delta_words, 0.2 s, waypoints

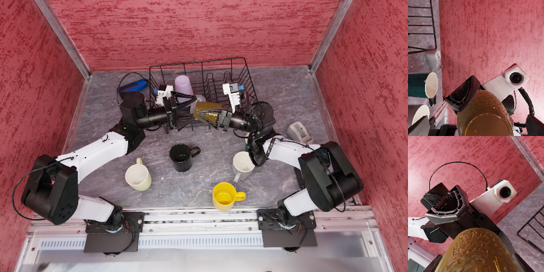R -15 613 444, -97 -12 23, 9 67 74, 65. L -51 618 462, 95 7 32, 7 -100 1, 93. Camera 889, -2 87 50, 100 2 0

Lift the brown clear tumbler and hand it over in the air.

R right 0 tipaway 0 close 41 L right 2 up 3 away 4 tipaway 1 ccw 1 close 3
